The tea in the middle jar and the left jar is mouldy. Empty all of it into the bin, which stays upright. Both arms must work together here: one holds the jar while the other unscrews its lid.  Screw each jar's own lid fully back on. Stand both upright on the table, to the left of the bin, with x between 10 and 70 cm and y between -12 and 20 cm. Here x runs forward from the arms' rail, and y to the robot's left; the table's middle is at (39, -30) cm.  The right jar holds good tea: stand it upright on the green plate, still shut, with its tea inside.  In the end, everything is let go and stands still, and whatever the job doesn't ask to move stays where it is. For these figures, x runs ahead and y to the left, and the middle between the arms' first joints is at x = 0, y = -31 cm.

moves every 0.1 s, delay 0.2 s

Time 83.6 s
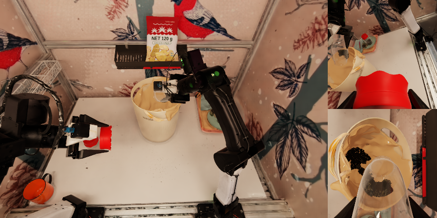C547 R509613377453569555499437578065 L461599311587543525504544411066

R503507501461561540490
R502506502460563542490
R502505503460565543490
R502505503460565543490
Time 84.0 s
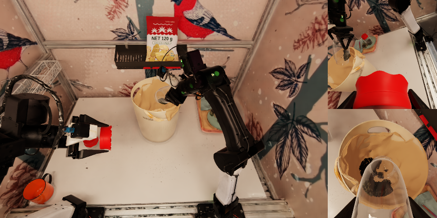C547 R509614376456572554555474579065 L461599311587543525504544411066

R502505503460565544490
R502505503460565544490
R502505503460565544490
R502505503460565544490
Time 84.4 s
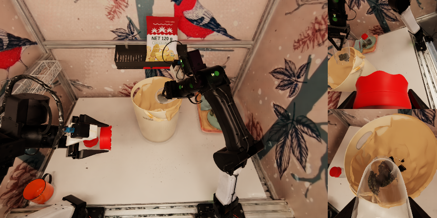C547 R509613376459575551591528532065 L461599311587543525504544411066

R502505503460565544490
R502505503460565543490
R502505503460565543490
R502505503460565543490
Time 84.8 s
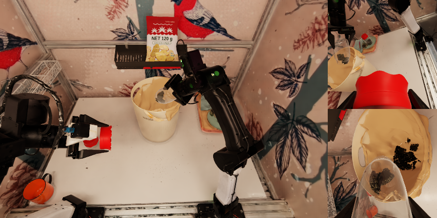C547 R509613376458577548568562461065 L461599311587543525504544411066

R502505503471548531490
R502506504481530519490
R502506504490516509490
R502506503494509504490
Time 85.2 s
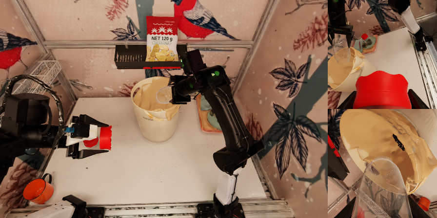C547 R509613376455577546512556418065 L461599311587543525504544411066

R502506504497505501490
R502506504498503500490
R502506504
R502505503
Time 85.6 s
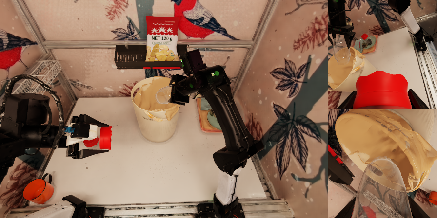C547 R509613376454576546500551414065 L461599311587543525504545411066

R501503503
R501502502
R501501502
hold
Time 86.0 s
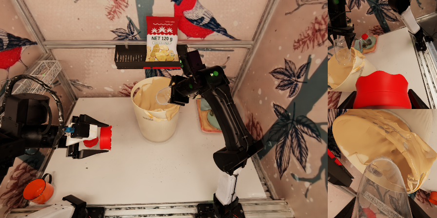C547 R509614377455577545500550413065 L462599312587543525504545411066

hold
hold
hold
R500500500511482487490
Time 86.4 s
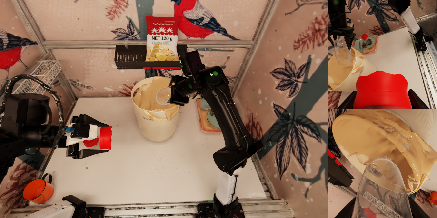C547 R509614377455577545500550413065 L462599312587543525504545411066

R500500500521465475490
R500500500529451465490
R501499500534444460490
R501499499536440458490
R502497498537438457490
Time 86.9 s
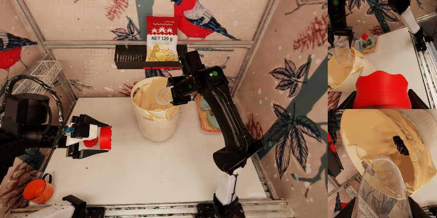C547 R509615377457578546536561430065 L462599312587543525504545411066

R502497498538437456490
R501497498538436456490
R502495499531453468490
R502492499523470482490
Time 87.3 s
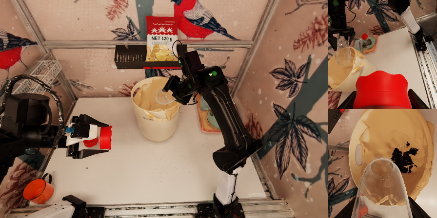C547 R509615377459577549585551489065 L462599312587543525504545411066

R503487500521483494490
R505473499525489503490
R508462497531491509490
R507455496535491513490
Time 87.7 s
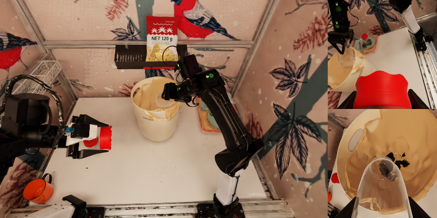C547 R509621377460577550592530526065 L462599312587543525504545411066

R506458494536491514490
R504462493536491513490
R504469490536491512490
R505472486537491511490
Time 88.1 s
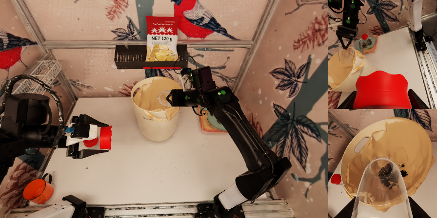C547 R514619374452561563588529539065 L462599312587543525504545411066

R504474482536490510490
R502474480534489509490
R494472481530485508490
R487471481528481507490
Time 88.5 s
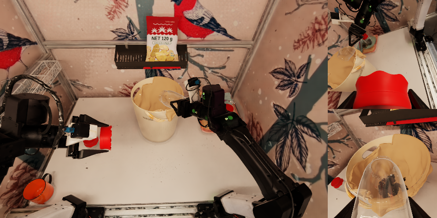C547 R517620369443537573582523552065 L462599312587543525504545411066

R481469478527478507490
R480469473527477507490
R480467464527476507490
R480465458528476508490
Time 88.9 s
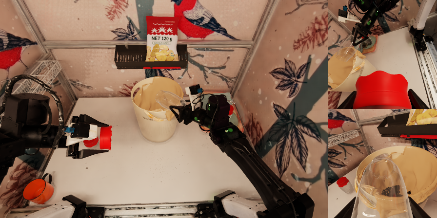C547 R515620365430519569572515568065 L462599312587543525504545411066

R480467451528477508490
R479470447527478508490
R484474457521483506490
R486475456520484506490
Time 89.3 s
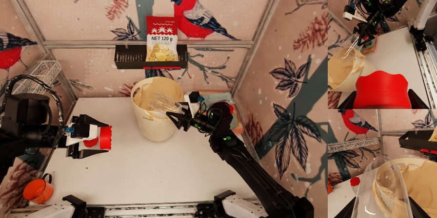C547 R510617355417501556556504583065 L462599312587543525504545411066

R487479455520485506490
R487484454518486505490
R487485452518486506490
R488485451518487506490
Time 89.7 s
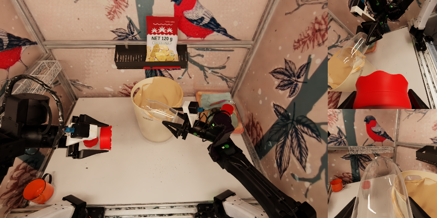C547 R506615344410489542542493590065 L461599312587543525504545411066

R488487450517487506490
R491488453516488506490 L502501500500501500490
R494488459514491506490 L504501500499502500490
R496490466512493505490 L505502501499503500490
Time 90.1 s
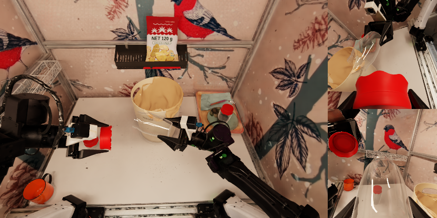C547 R501615330405481526530482594065 L462599312587543525504545411066

R497491471510494505490 L506503501498503500490
R498492478508496504490 L505503502498503501490
R499493483506498504490 L505503501
R500493486505499504490 L505502501
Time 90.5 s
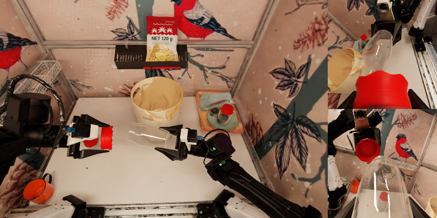C547 R499614320404475515521473594065 L462599311587543523503544410066

R501493488505499503490 L505502500499503500490
R502494489504499503490 L505502501499502501490
R502494489504499503490 L505503503498502501490
R501495488504498503490 L506503503498503501490
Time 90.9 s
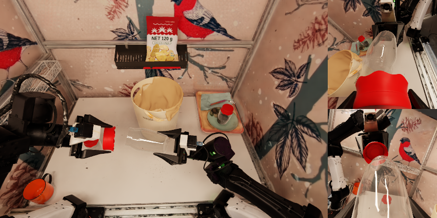C547 R498614316404473511519469593065 L464600311588543520500543410066

R501494491503499503490 L504502502
R502494494502500503490 L503500500
R503494496 L501498498
R503494497
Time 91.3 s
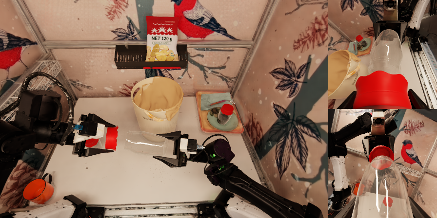C547 R497614313404472508518467593065 L465601312588545518498541409066

R503494497
R503494496
R503495497
R502497498
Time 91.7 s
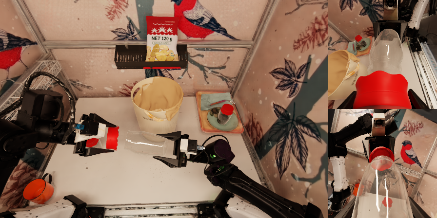C547 R498614313405471508518466592065 L466601313588545517497541409066

hold
hold
L502502500498501501490
L505503501
